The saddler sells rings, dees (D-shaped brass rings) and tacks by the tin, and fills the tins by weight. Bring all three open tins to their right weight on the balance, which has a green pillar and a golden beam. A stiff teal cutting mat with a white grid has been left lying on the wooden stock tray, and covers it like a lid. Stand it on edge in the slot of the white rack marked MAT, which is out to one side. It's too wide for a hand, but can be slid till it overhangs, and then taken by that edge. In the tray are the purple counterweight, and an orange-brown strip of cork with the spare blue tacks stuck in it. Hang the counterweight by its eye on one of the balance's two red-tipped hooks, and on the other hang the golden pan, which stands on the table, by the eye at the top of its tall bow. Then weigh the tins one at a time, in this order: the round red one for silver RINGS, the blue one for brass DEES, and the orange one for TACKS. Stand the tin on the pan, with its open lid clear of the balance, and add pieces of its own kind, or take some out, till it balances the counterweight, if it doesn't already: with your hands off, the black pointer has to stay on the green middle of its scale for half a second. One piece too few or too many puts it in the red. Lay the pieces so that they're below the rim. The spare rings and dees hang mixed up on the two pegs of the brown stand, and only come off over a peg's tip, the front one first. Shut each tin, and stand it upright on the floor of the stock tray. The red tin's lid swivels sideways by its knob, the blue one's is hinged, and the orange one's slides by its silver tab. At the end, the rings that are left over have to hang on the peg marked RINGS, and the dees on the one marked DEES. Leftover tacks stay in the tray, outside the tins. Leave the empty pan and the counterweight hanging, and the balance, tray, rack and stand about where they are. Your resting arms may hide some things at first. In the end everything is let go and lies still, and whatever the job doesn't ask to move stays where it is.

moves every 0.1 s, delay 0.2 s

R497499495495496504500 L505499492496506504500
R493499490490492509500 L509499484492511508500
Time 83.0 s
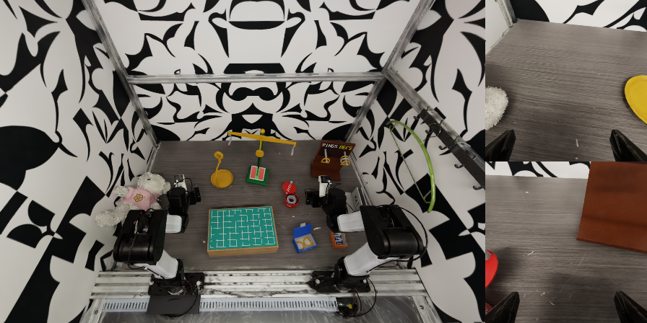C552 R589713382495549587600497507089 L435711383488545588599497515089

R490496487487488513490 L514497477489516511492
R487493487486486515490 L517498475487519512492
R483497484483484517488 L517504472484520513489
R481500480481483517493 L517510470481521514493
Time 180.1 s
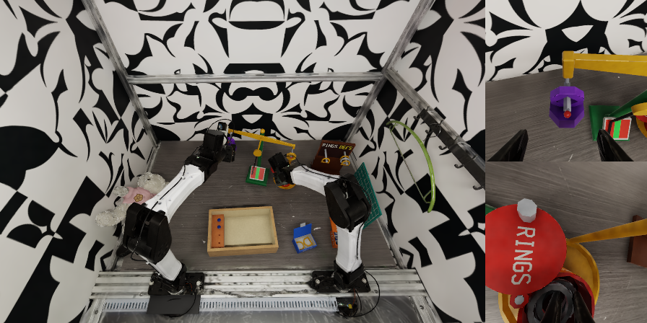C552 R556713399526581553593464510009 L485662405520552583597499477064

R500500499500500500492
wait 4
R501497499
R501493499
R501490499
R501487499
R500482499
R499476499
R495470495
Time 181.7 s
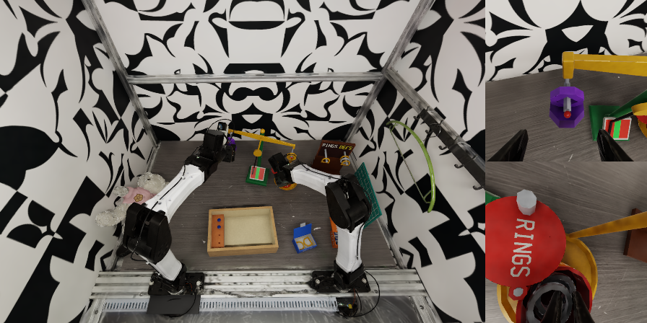C552 R557711395528583549592462513009 L485662405520552583597499477064

R482463476506502502492
R493473470506499502492
R503483464505497502492
R507488472504497502492
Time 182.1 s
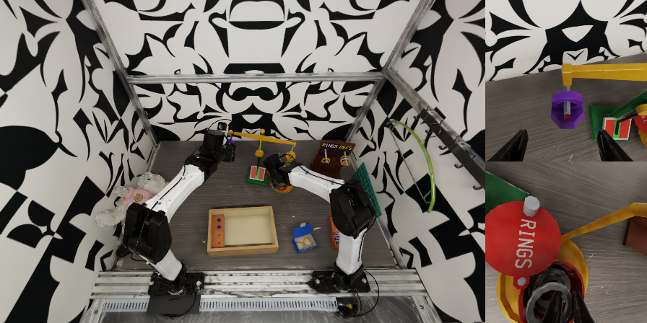C552 R550704388525582551592463514009 L485662405520552583597499477064

R515492481503498503492
R521496487504497505492
R530499485503496506492
R524496489502497505492
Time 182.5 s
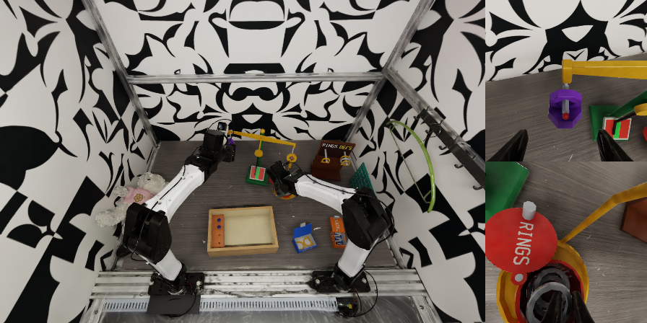C552 R555705379523582552592464517009 L485662405520552583597499477064

R525498493500496505492
R528504494499496505492
R535507491498496506492
R535507489496498503492
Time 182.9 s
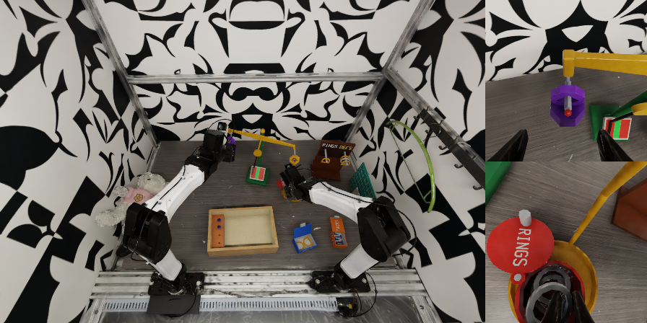C552 R563705377516581556593469518009 L485662405520552583597499477064

R538511490494500502492
R541511493495501503492
R548511494496502504492
R541506495498503503492
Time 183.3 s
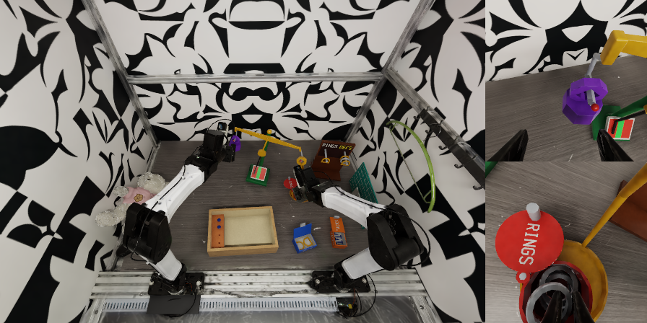C552 R574708376510584554594474523009 L485662405520552583597499477064

R536506496498502503492
R529506498499500503492
R524505501500498504492
R522502503501499504492
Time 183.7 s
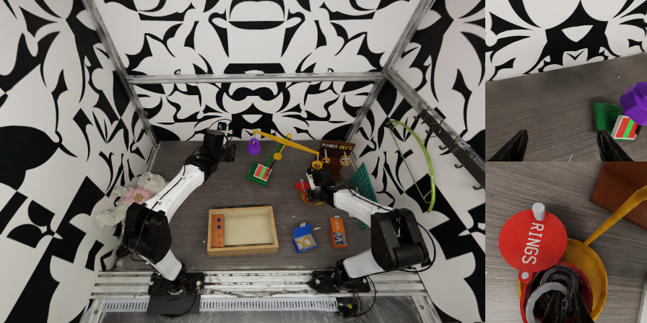C552 R587712374510587549595477522009 L485662405520552583597499477064

R522502503501501503492
R521503502501503502492
R521503501501505501492
R520506501500507501492
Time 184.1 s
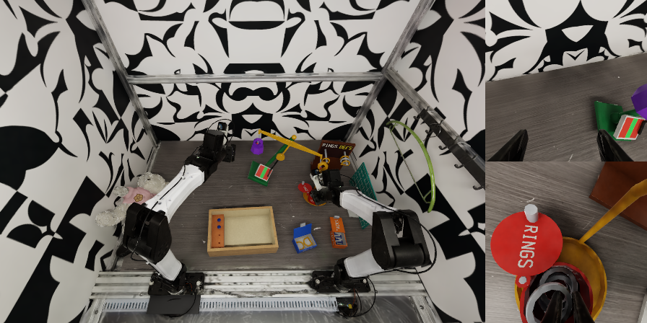C552 R590713375502587550594481529009 L485662405520552583597499477064

R519509500500509500492
R519511499499510499492
R519514497499511498492
R519516495498511498492
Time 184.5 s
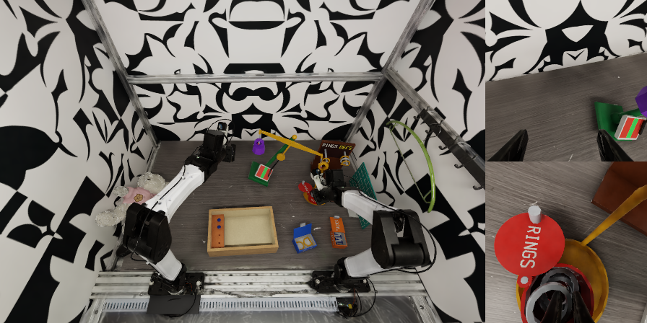C552 R590713377499586552593483531009 L485662405520552583597499477064

R519515494497511498492
R519514492495511498492
R519514490494511498492
R519514489494511498492
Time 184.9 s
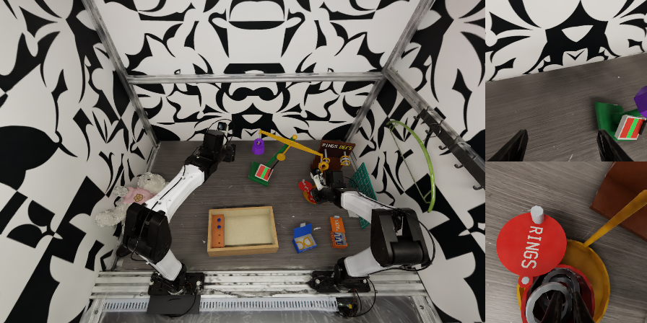C552 R590714378499584554594482530009 L485662405520552583597499477064

R519513489494511498492
R519513488494511498492
R519513488494511498492
R519513488494511498492
R519513488494511498492
R517512490494511498492 L499501493500502500500
R514512491494511498492 L499501487500505500500
R511510493494511498492 L499501478500508500494
R509509494494511498492 L501497473501511500494
R506507496494510498492 L503495468502514499491
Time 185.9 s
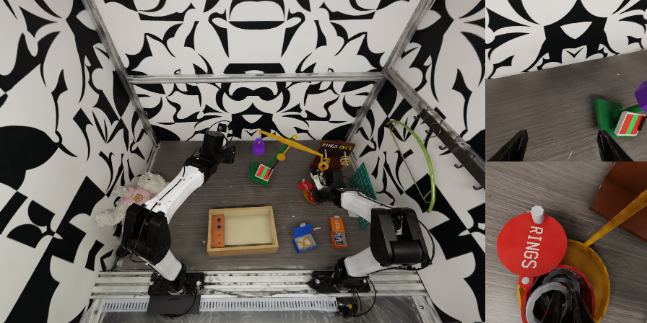C552 R590714378499584554594482530009 L485665402522554581597499474062

R504505498495510498492 L505496466503516499494
R502502499496509498492 L507501463502519500491
R500501500496508499492 L509502463502521500493
R498499501497506499492 L513503464502522500491
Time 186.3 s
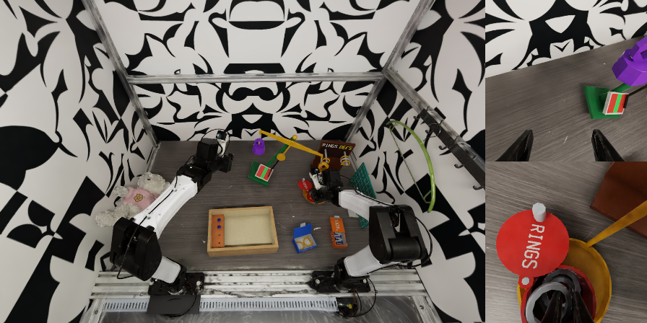C552 R589715379502585552595481526009 L486664390536553577591499459050

R497498502497505500492 L515504464502522500494
R496496503498505500492 L518506467502520500492
R495495504499505500492 L517506471502518500494
R496495504499505500492 L514505480501514500500
